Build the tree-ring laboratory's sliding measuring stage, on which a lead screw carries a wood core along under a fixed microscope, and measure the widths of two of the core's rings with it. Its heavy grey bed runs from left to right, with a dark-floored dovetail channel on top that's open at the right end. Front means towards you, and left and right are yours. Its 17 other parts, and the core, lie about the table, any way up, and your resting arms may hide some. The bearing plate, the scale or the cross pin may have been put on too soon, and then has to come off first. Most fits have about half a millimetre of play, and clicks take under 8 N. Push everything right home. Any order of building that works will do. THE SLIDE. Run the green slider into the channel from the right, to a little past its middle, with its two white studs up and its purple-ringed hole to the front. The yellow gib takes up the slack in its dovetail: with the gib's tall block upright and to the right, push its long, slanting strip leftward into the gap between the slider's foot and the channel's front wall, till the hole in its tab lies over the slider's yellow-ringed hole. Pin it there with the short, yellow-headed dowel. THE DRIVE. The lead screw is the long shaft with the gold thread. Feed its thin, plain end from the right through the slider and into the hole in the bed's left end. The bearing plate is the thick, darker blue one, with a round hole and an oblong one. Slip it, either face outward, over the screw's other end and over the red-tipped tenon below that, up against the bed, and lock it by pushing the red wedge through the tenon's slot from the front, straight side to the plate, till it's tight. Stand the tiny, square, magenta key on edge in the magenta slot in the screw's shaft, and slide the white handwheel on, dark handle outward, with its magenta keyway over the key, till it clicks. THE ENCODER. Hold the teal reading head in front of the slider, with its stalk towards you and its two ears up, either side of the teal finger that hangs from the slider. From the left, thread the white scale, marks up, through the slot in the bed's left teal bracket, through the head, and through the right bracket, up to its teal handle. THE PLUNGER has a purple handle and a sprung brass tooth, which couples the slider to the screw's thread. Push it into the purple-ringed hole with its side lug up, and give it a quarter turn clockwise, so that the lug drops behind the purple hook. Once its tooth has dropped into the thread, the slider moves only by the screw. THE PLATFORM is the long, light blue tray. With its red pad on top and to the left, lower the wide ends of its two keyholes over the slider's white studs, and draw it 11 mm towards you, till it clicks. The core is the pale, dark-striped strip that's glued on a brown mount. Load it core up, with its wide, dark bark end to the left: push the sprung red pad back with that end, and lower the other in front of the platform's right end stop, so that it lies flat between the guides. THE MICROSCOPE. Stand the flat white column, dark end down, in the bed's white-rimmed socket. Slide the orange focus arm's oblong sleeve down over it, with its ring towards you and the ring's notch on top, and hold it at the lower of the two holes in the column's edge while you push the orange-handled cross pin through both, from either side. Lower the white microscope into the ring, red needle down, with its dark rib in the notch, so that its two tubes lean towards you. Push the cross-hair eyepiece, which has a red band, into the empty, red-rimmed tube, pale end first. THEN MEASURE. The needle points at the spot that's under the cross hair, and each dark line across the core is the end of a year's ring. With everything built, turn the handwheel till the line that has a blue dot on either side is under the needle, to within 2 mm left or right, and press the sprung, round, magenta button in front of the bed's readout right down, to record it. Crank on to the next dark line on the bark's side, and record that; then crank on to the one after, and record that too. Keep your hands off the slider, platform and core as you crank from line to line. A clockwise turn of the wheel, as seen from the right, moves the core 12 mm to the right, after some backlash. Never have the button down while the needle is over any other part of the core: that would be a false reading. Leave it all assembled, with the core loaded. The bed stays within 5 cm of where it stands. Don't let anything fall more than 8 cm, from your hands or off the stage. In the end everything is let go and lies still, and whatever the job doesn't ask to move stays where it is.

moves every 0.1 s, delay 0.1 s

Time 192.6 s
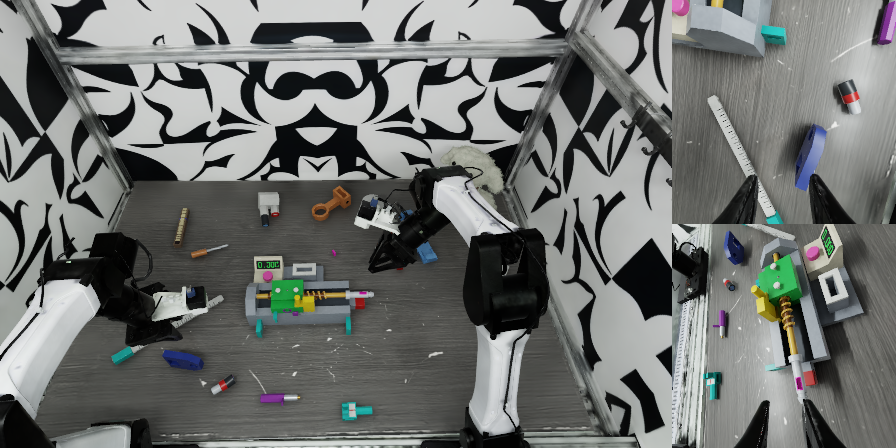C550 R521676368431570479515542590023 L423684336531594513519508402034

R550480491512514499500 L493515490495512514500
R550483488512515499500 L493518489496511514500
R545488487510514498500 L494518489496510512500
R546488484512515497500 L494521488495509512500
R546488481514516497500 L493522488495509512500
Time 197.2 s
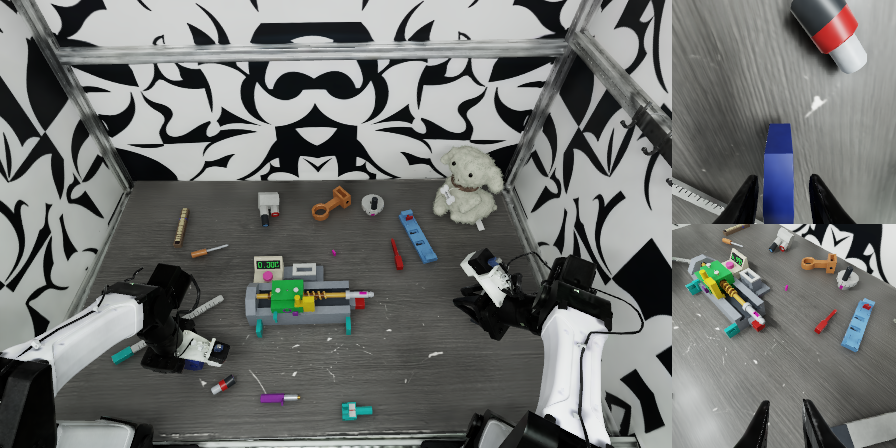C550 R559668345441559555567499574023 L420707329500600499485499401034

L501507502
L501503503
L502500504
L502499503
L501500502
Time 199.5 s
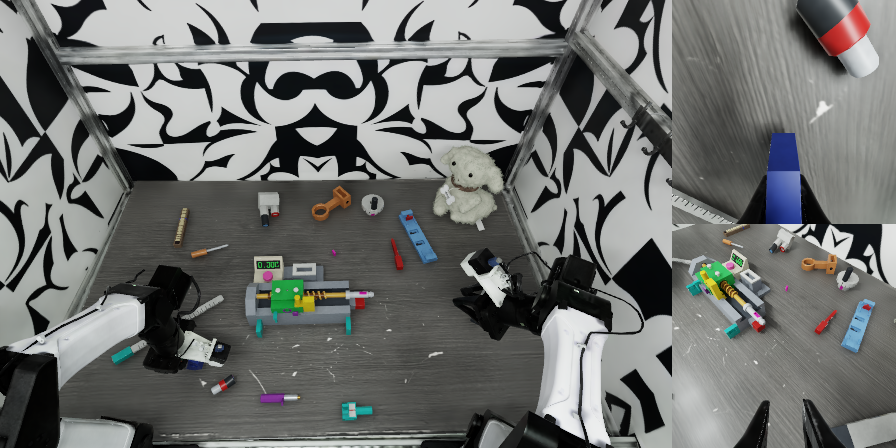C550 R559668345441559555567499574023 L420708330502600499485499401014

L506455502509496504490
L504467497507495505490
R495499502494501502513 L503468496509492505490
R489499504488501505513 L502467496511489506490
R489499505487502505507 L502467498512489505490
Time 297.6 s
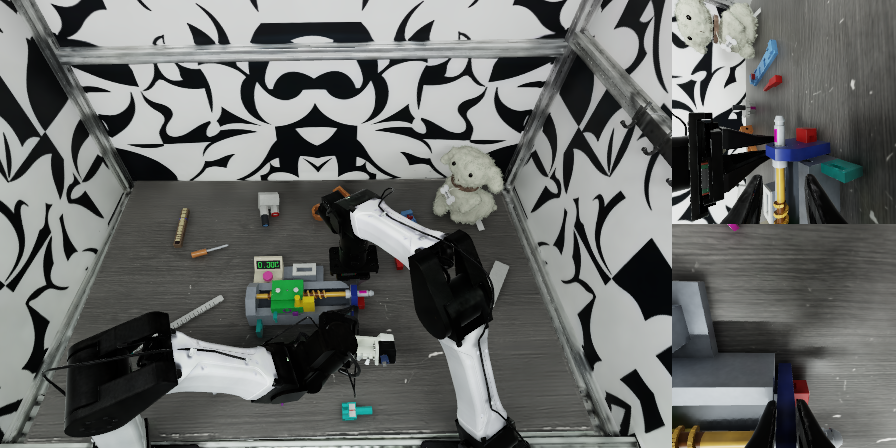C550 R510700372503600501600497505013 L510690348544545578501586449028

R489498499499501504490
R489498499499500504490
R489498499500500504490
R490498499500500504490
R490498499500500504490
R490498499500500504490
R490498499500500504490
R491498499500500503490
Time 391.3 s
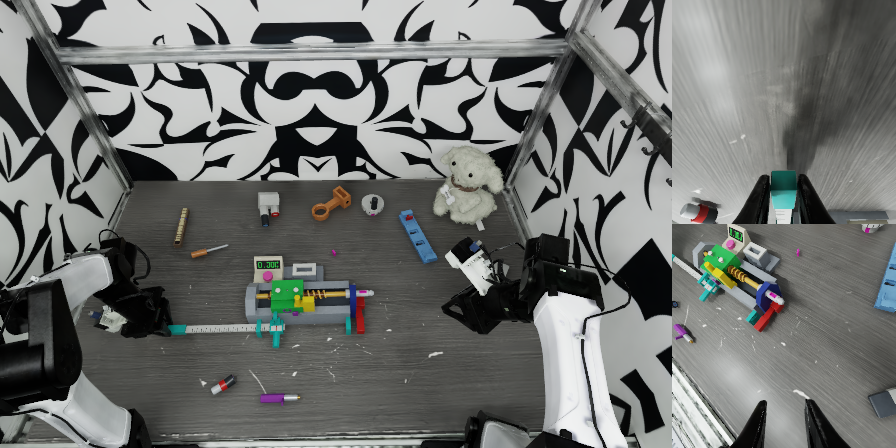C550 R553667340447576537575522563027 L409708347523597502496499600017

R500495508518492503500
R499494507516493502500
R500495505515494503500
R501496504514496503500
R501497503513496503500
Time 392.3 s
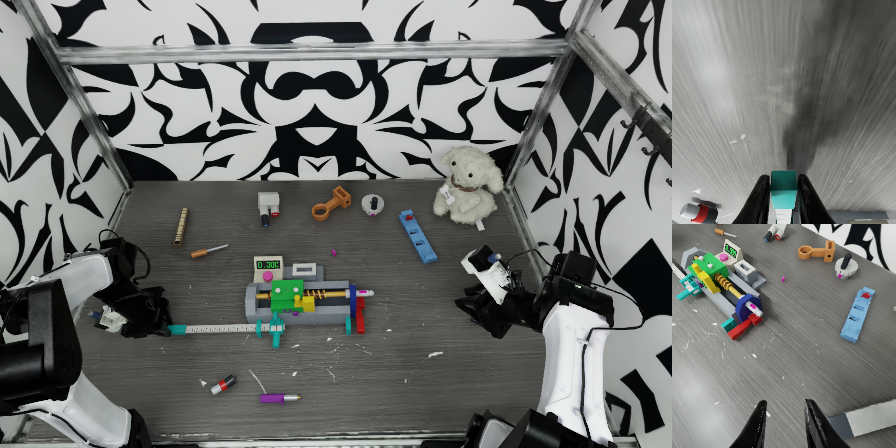C550 R561669345444563553569501572027 L409708347523597502496499600017

R493495499505498503500
R493495498504498504500
R493496498504498504500
R494496498503498503500
R497497499502499502500
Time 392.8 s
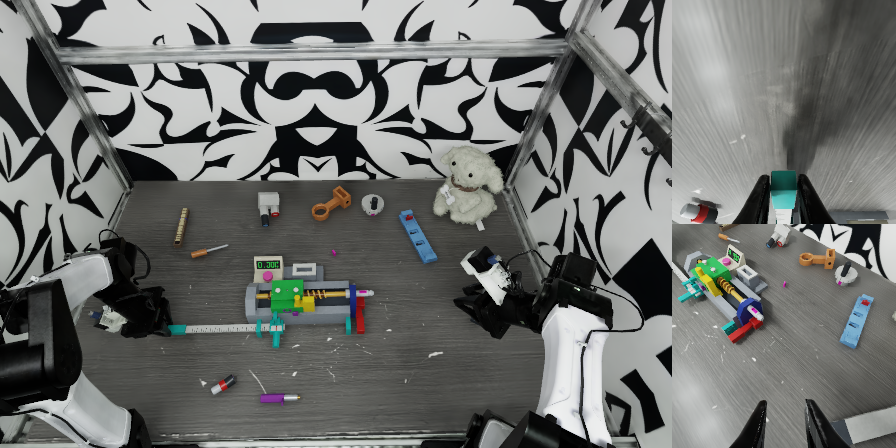C550 R560668346443561554568499573027 L409708347523597502496499600017

R499498499
hold
hold
hold
L502500500
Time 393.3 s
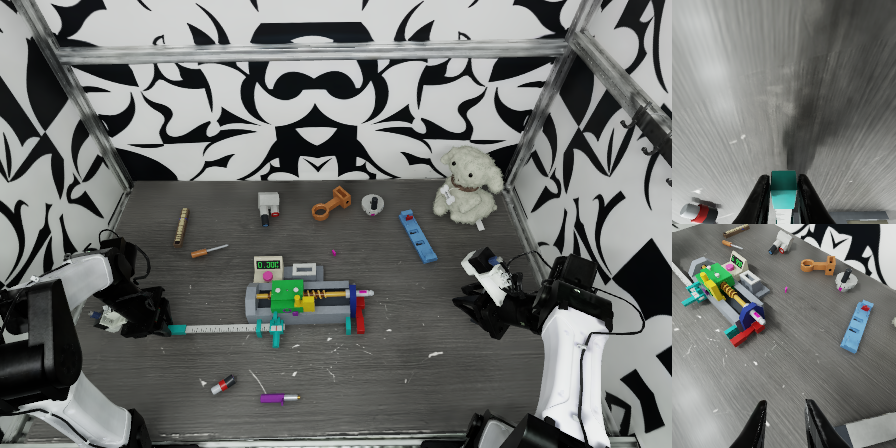C550 R559667345441559555567499574027 L409708347523597502496499600017

L504500500
L507500500
L509500500
L510500500
L510500499
L511500499
L512499499
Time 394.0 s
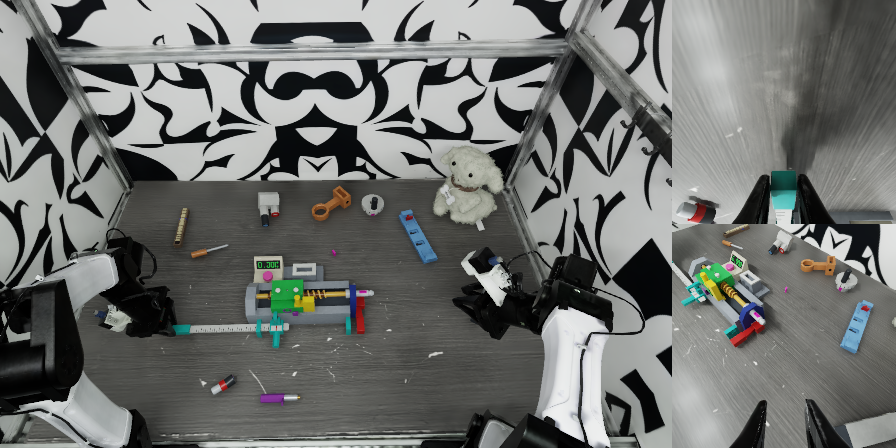C550 R559667345441559555567499574027 L412708347523597501496499600017

L512498499
L512497499
L512497499
L512497499
L512496499
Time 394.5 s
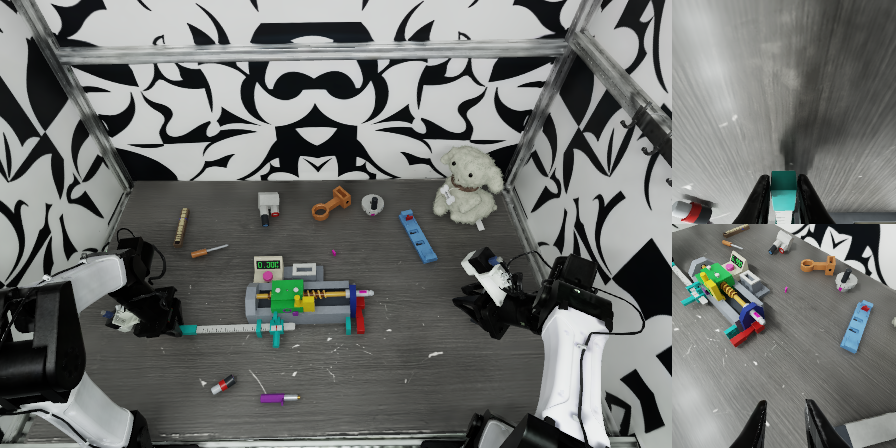C550 R559667345441559555567499574027 L415709347522597501496500600017

L512496499
L513496499
L513496499
L511496499
L507496499
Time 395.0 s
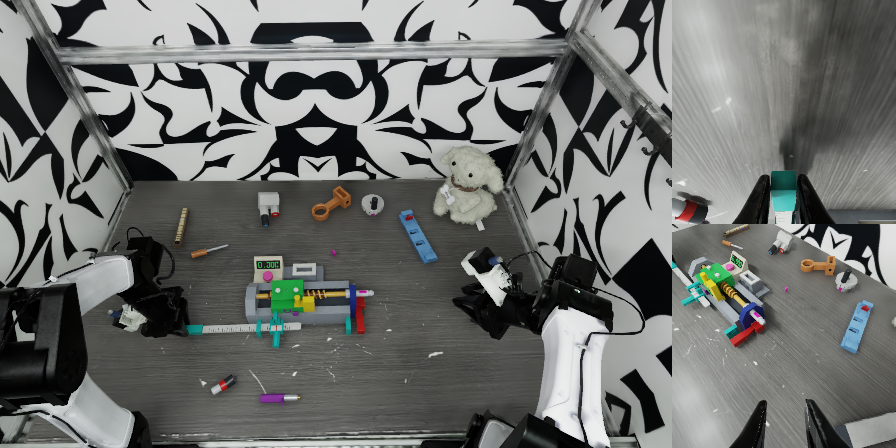C550 R559667345441559555567499574027 L418709347522598501497500600017

L505496499
L505496499
L505496499
L505496499
L504496499
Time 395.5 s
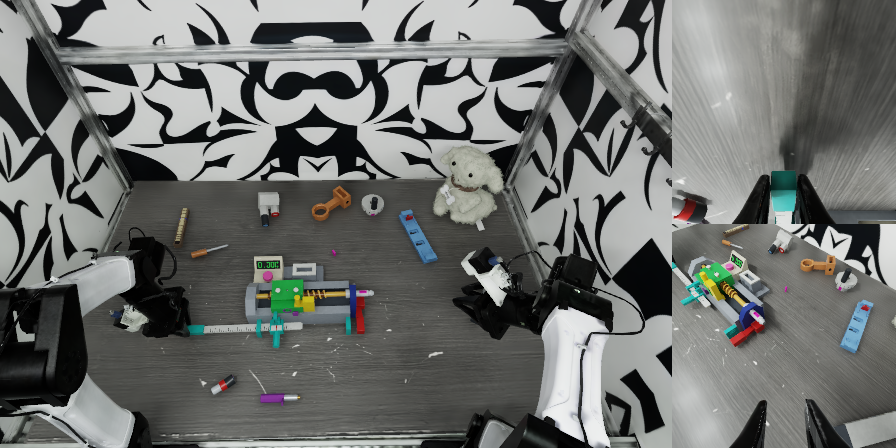C550 R559667345441559555568499574027 L419709347521598501496500600017

L504496500
L503497500
L503497501
L503498500
L503498500
L503498500
L503498501
L503498501
L503498501
L503498501
L502498500
L502498501
L502498500
L505499500
L507499501
L510499501
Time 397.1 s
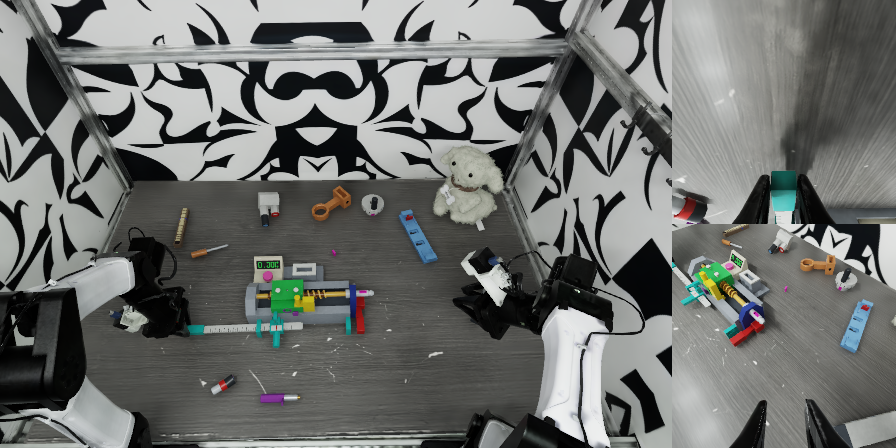C550 R559667345441559555568499574027 L419708347521598502496499600017

L512499501
L512499500
L511500500
L511500500
L510501499499500499490
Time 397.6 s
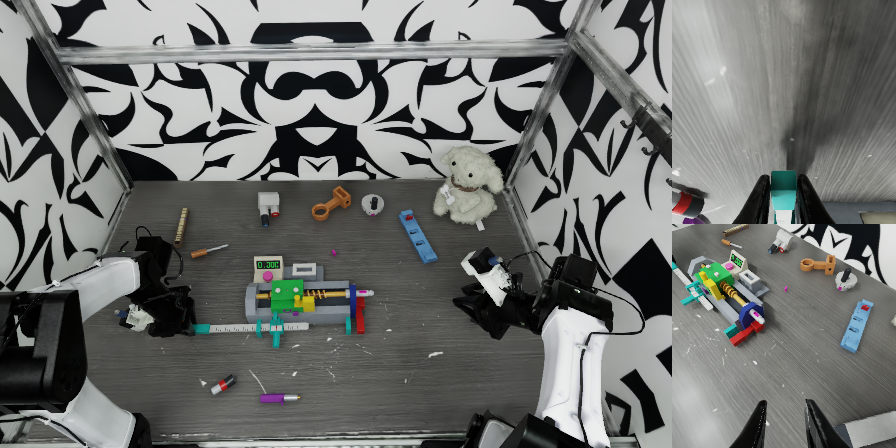C550 R559667345441559555568499574027 L423708347522598502496498600017

L510501500
L510501500
L510501499
L510501499
L509501499
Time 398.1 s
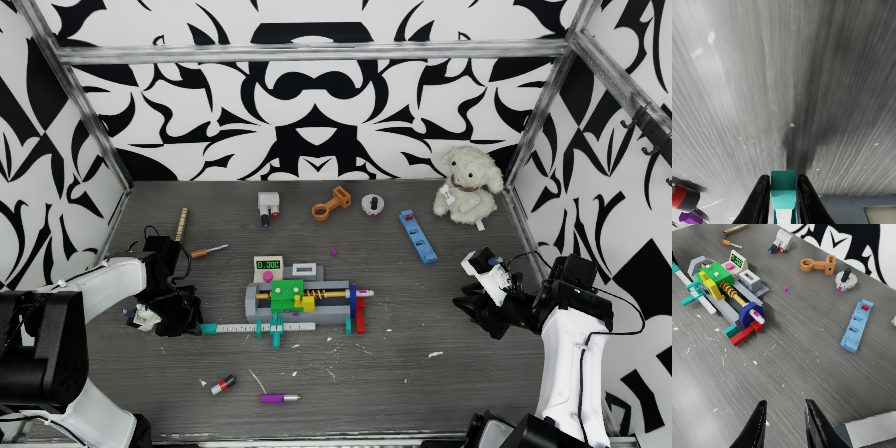C550 R559667345441559555568499574027 L426708348523597502496498600017

L509501499
L508501499
L508502499
L505502499
L502502499
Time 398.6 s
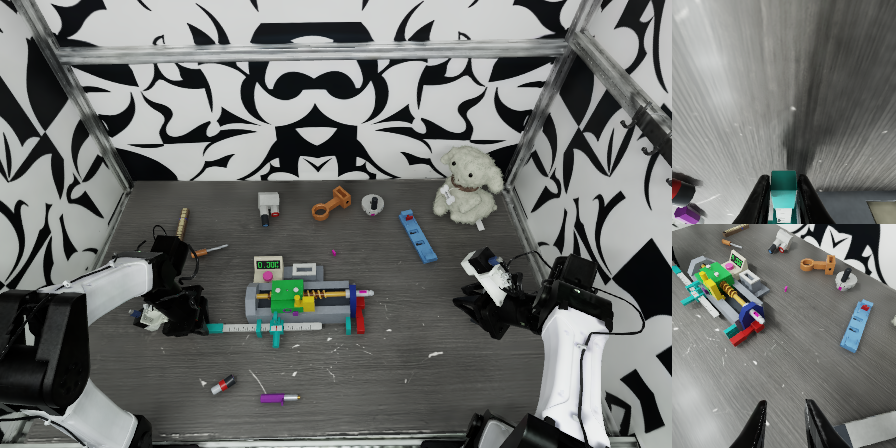C550 R559667345441559555568499574027 L430708348524597502496498600017

hold
L500502499
L499502499
L499502499
L498502500
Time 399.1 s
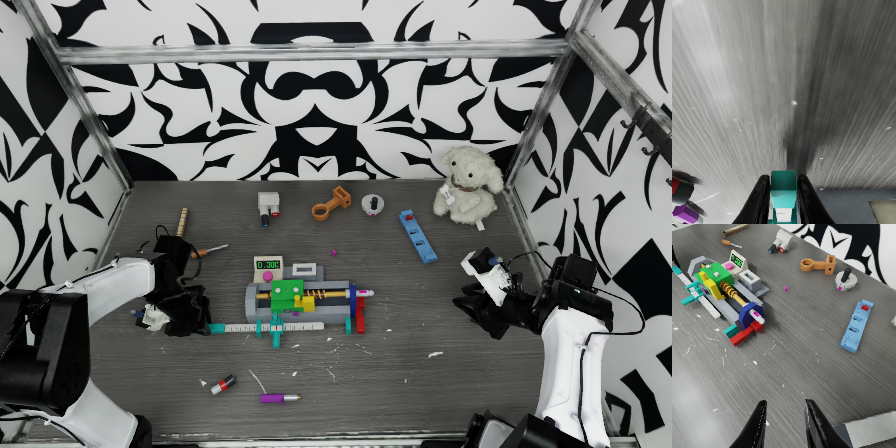C550 R559667345441559555568499574027 L431708348524597502496499600017

L498502500
L498502500
L497502500
L497502500
L497502500
L498502500
L499502500
L500502500
L502502500
L503502499
L505502499
L506502499
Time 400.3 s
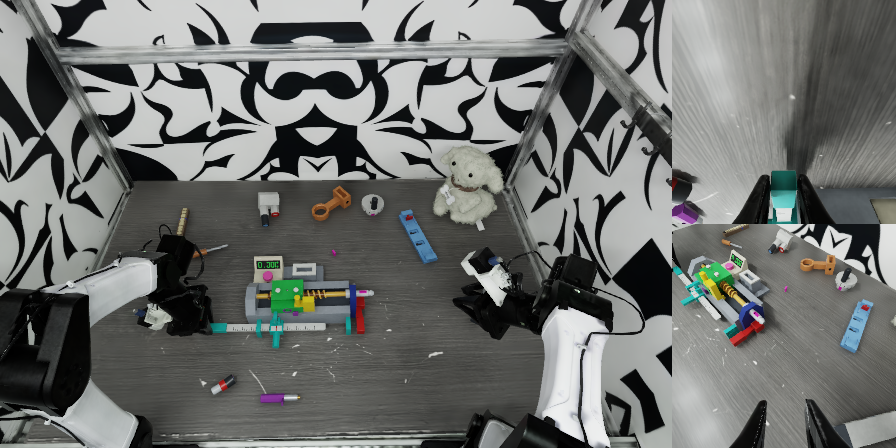C550 R559667345441559555568499574027 L432707348523597502497498600017

L507502499
L508502499
L508503499
L508503499
L508503499
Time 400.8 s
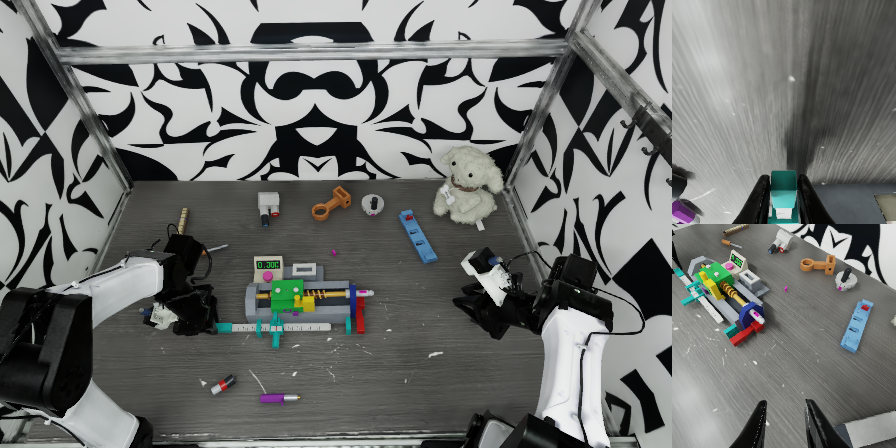C550 R559667345441559555568499574027 L435707348523597503497498600017

L509503499
L509503499
L509502499
L508503499
L509503499
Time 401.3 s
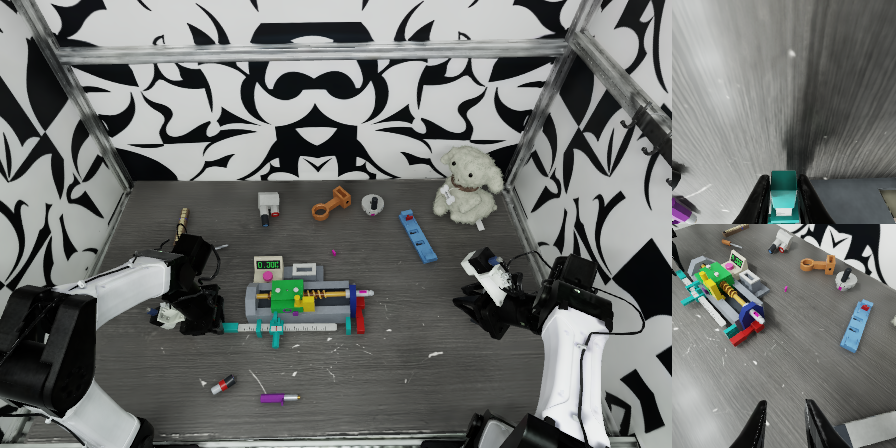C550 R559667345441559555568499574027 L438707348523597503498498600017

L509503499
L510503499
L507503499
L506503499
L506503500
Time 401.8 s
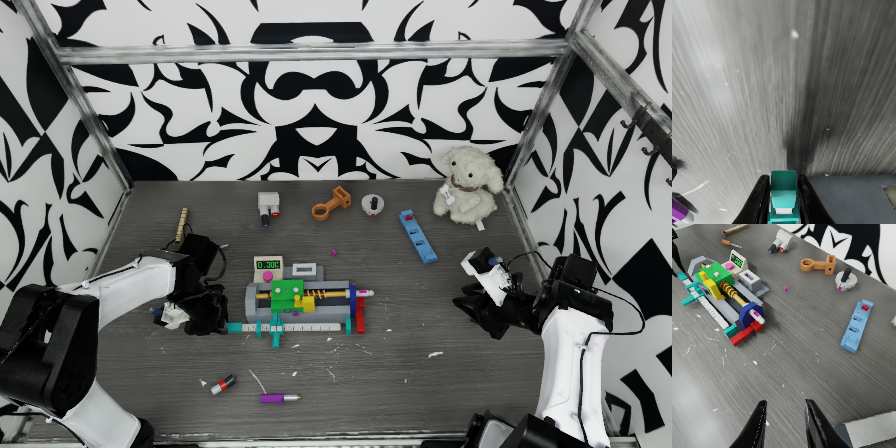C550 R559667345441559555568499574027 L440707348522598503497498600017

L505503500
L504503500
L503503499
L502503499
L502503500
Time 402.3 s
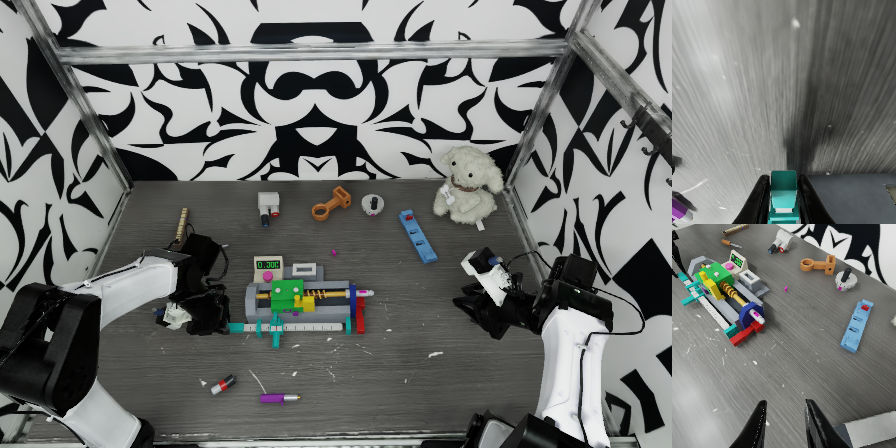C550 R559667345441559555568499574027 L441707348522597502497498600017

L500502499
L499502500
L499502499
L499502500
L499502500
L498502499
L498501499
L498501499
L498501499
L498502499500498499490
L498503499
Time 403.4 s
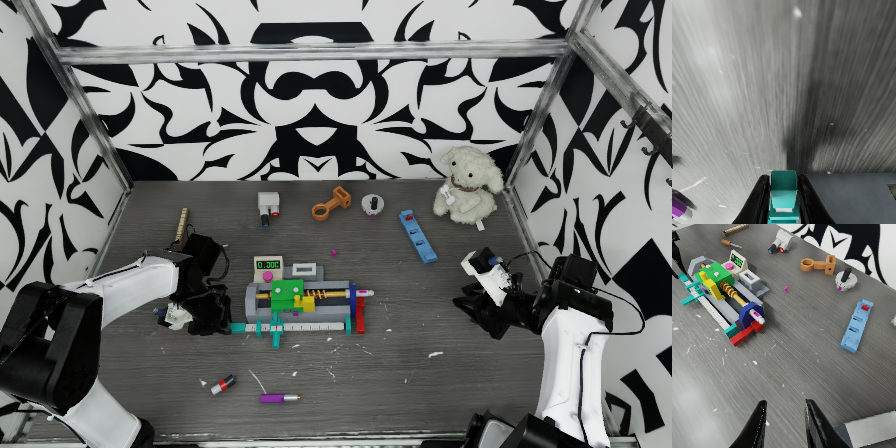C550 R559667345441559555568499574027 L442708348524597502497499600017

L497502499
L497501499
L497501499
L496501499
L497501499
L497501499
L497501499
L497501499
L496501499
L496501499
L497500499
L497500499
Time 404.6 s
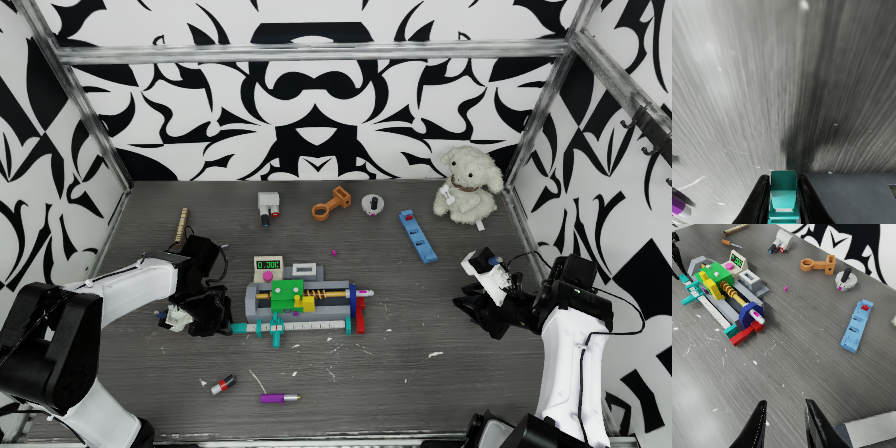C550 R559667345441559555568499574027 L443708348526597502495499600017

L497500500
L497500499
L497499499500500503490
L497499499500500503490
L497499499500500503490
L497499499500500503490
L497499499
L497499500
L497499499
L497499499
L497499499
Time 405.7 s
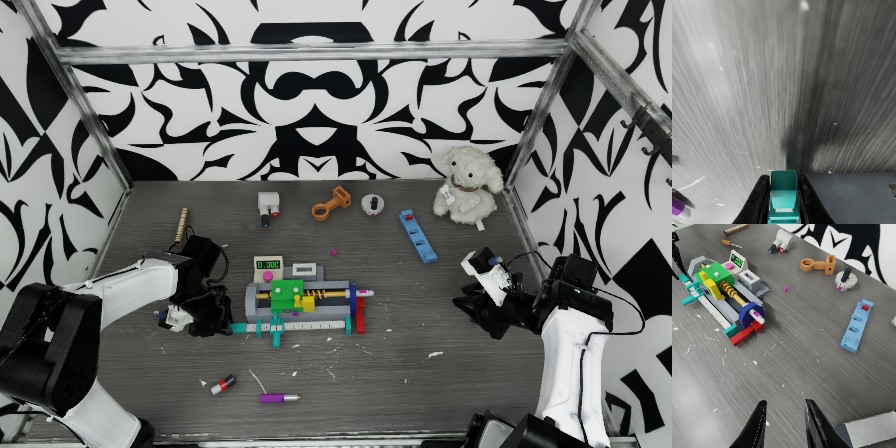C550 R559667345441559555568499574027 L443708348525597503495499600017

L498499500
L498499500
L498500499
hold
hold
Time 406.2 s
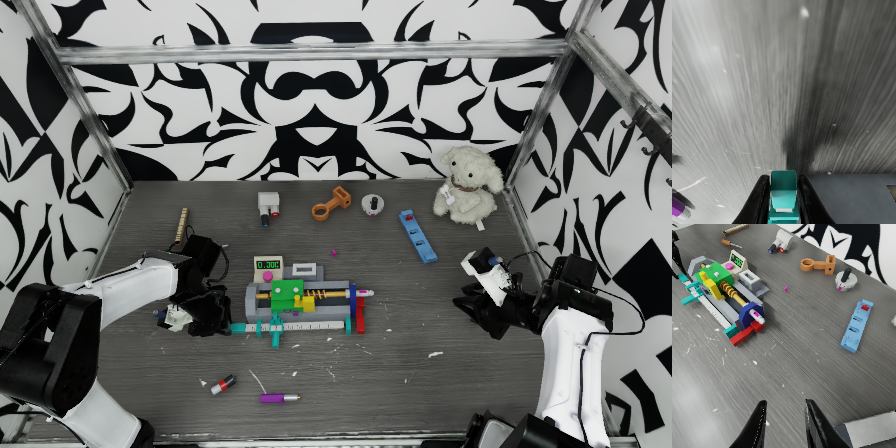C550 R559667345441559555568499574027 L442708348524597502495499600017

hold
L500500500
L499501501499501499490
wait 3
L502501500
L502501500
L502501500
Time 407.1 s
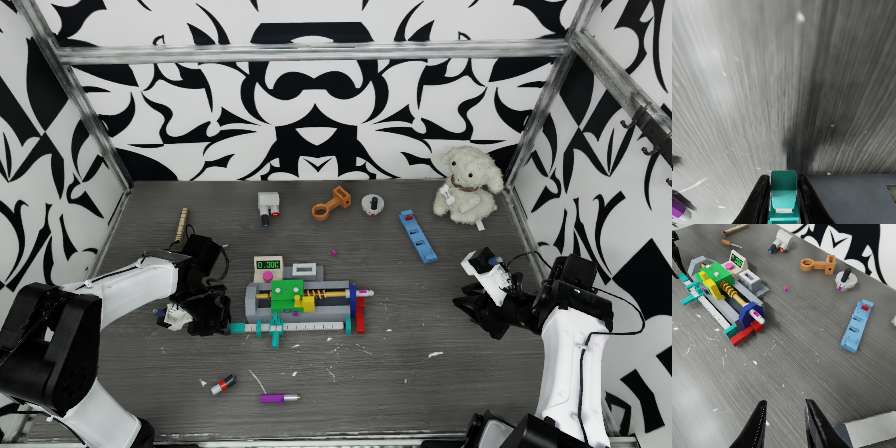C550 R559667345441559555568499574027 L442708348523597502496499600017

L502501500
L502501500
L502501500
L502500500
hold
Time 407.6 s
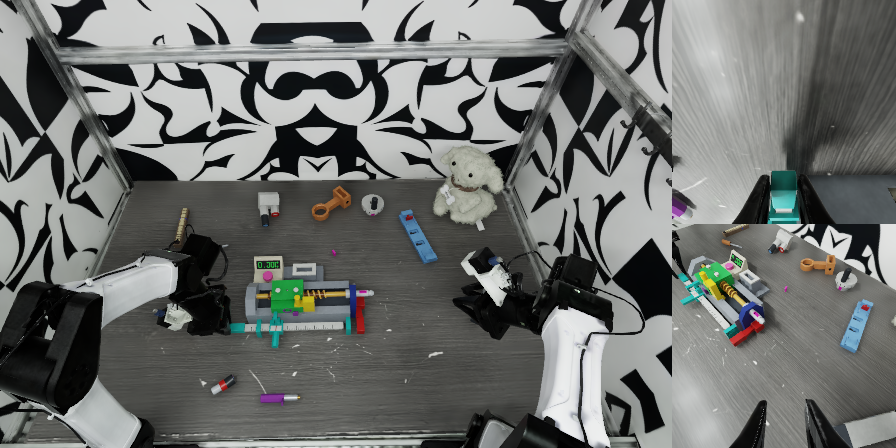C550 R559667345441559555568499574027 L442708348524597501496500600017

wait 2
L504500500
L507500500
L508500500
L508500500
L509500500
L510500500
L511500501
L512500501
L513500501
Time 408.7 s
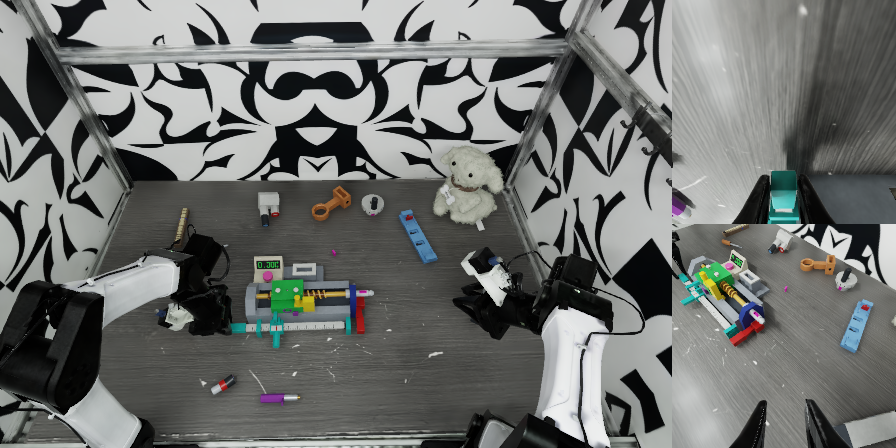C550 R559667345441559555568499574027 L443708348523597501496500600017

L514500501
L512500501
L510501501
L509500500
L509500500
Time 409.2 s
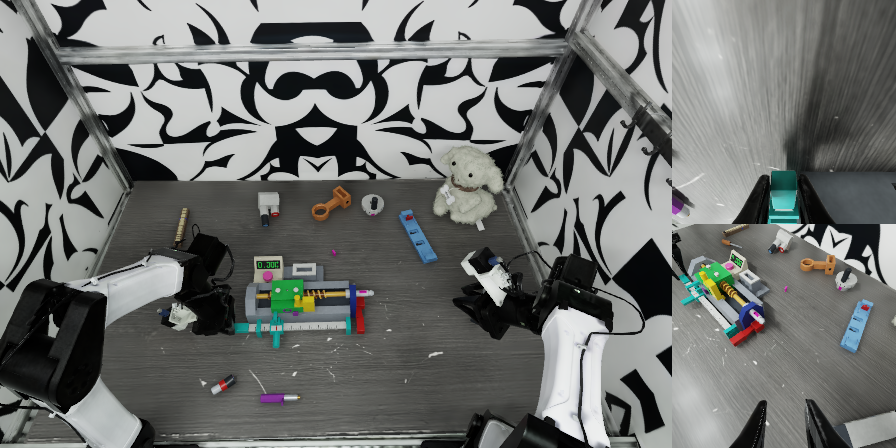C550 R559667345441559555568499574027 L444708348523597501496500600017

L509500500
L508500501
L507500501
L505500501
L504500501
L503500501
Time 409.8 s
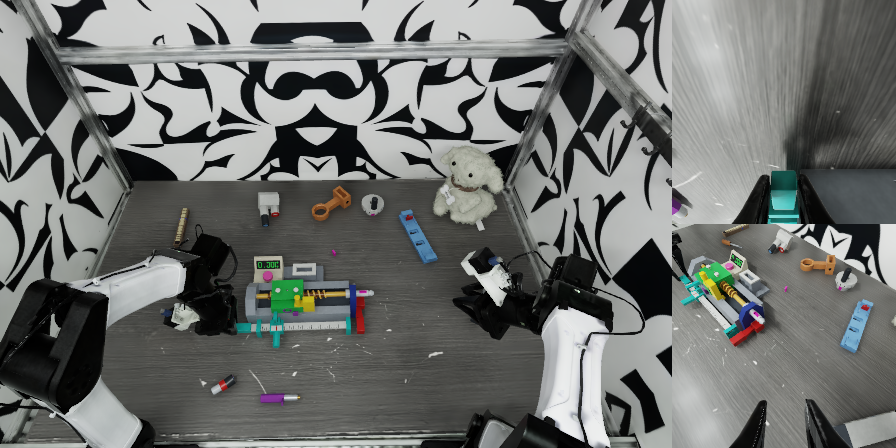C550 R559667345441559555568499574027 L445708348523597501496500600017

L502500500
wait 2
L504500500
L507500500
L509499500
L512499500
L513499500
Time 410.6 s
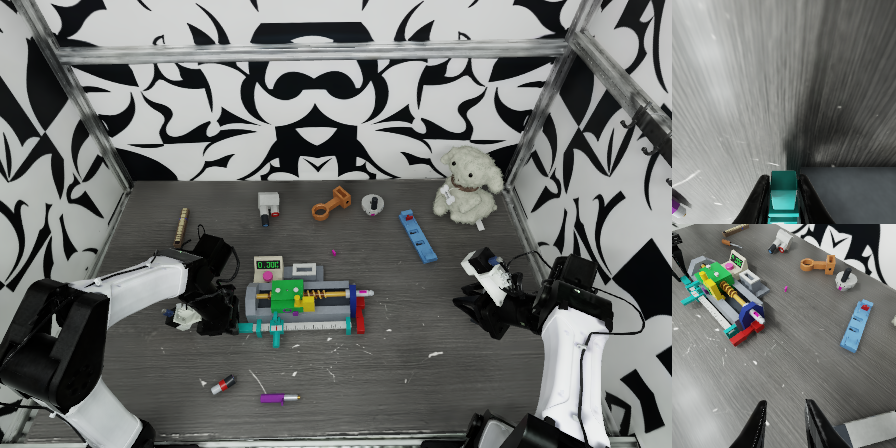C550 R559667345441559555568499574027 L446708348523597502496499600017

L512499500499501498490
L509499500
L507499499
L507499499
L507499500
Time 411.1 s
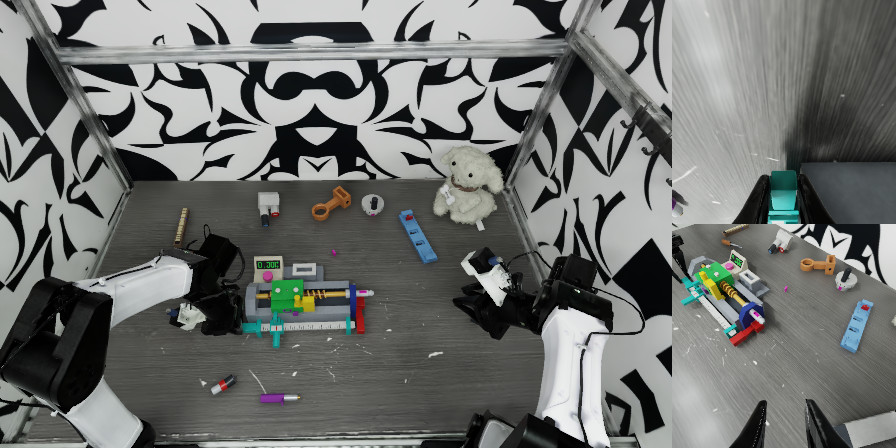C550 R559667345441559555568499574027 L448708348522597502496499600017

L507499499
L507499500
L507499500
L507499500
L507499500
L507499500
L507499500
L507499500
L507499499
L504499500500501499490
L501500500500500500490
L498501500
L496501500500499501490
L497501500
L497501500
L497501500500499501515
L497501500500499501515
L497500500500499501513
L497496504
L498494506
